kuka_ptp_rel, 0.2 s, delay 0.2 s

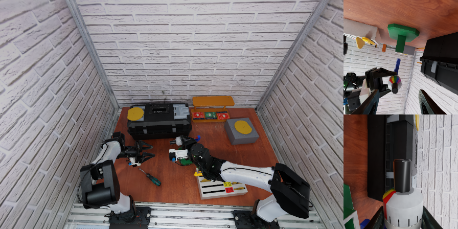R joints 57 92 51 22 27 -76, 321 46 200, 83 46 -30, 31 6 95, 45. L joints 15 88 53 -56 67 -99, 276 217 158, 23 -89 -39, 93 32 -18, 54. Camera -91 82 894, 65 3 -76, 3 -100 -2

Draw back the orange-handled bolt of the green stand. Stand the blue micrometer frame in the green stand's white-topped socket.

R: PTP_REL {A1 0.02, A2 -0.29, A3 0.11, A4 -0.60, A5 0.00, A6 0.17}
R: GRIP(0.0)
L: GRIP(55.1)
